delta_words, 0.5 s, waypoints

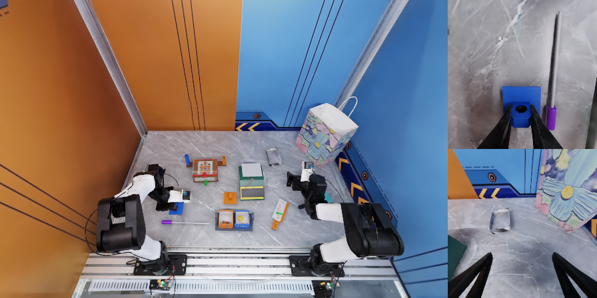R 365 784 497, 4 40 92, 100 -1 -4, 92. L -229 829 355, 31 95 -1, 1 -1 -100, 26. Camera 879, 0 76 64, 100 0 0

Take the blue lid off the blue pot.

R right 0 L right 2 down 16 away 2 tipaway 1 cw 2 tipright 1 close 26
